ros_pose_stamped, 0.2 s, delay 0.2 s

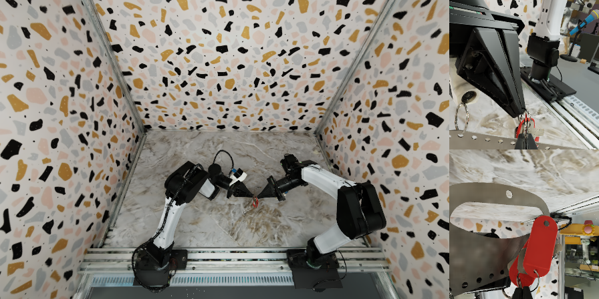R 218 -101 132, -21 83 -52, -96 -26 -4, 2. L 228 -58 124, -51 -86 2, -85 50 18, 2. Camera -144 77 874, 64 -3 -76, -1 -100 3
right_pose: {position: {x: 0.2178, y: -0.1015, z: 0.1322}, orientation: {x: -0.700, y: 0.522, z: 0.378, w: 0.309}}
right_gripper: {position: 0.0019}
left_pose: {position: {x: 0.2278, y: -0.0576, z: 0.1242}, orientation: {x: 0.401, y: -0.575, z: 0.297, w: 0.648}}
left_gripper: {position: 0.0017}

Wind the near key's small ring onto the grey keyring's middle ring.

right_pose: {position: {x: 0.2188, y: -0.1015, z: 0.1310}, orientation: {x: -0.698, y: 0.526, z: 0.375, w: 0.308}}
right_gripper: {position: 0.0000}
left_pose: {position: {x: 0.2258, y: -0.0548, z: 0.1256}, orientation: {x: 0.393, y: -0.582, z: 0.296, w: 0.647}}
left_gripper: {position: 0.0000}
